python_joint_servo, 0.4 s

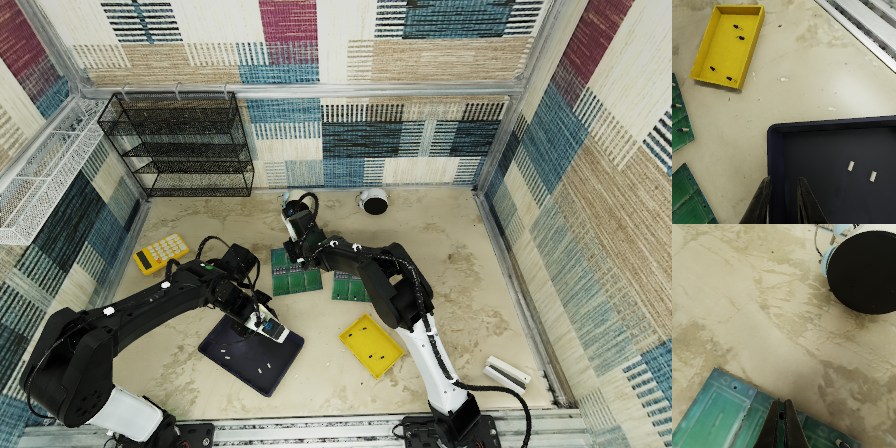R joints 37 134 96 -3 3 3, 501 50 37, 63 40 -66, 53 -85 -1, 4. L joints -30 89 57 -48 36 96, 206 73 97, -17 -59 -79, -79 56 -25, 19. Camera -127 -61 884, 63 -1 -77, -3 -100 -1
right.servo_j([0.646, 2.343, 1.667, -0.045, 0.059, 0.044])
right.gripper.move(0.004)
left.servo_j([-0.526, 1.546, 0.998, -0.831, 0.636, 1.684])
left.gripper.move(0.019)

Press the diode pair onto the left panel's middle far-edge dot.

right.servo_j([0.644, 2.360, 1.659, -0.035, 0.059, 0.041])
right.gripper.move(0.000)
left.servo_j([-0.526, 1.546, 0.998, -0.827, 0.636, 1.684])
left.gripper.move(0.018)
